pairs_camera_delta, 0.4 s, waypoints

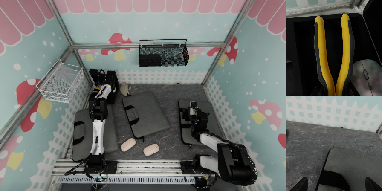R 341 100 883, -3 -55 84, 99 -12 -5, 78. L -359 -30 1094, -56 18 81, 36 -82 44, 29. Camera 883, 0 -63 -77

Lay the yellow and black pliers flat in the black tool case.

R: position x=+12 y=+25 z=+6 rotation rx=-26.7 ry=+1.2 rz=+7.7 grip=-17 | L: position x=+1 y=+17 z=+26 rotation rx=-0.7 ry=+0.7 rz=+0.9 grip=-29
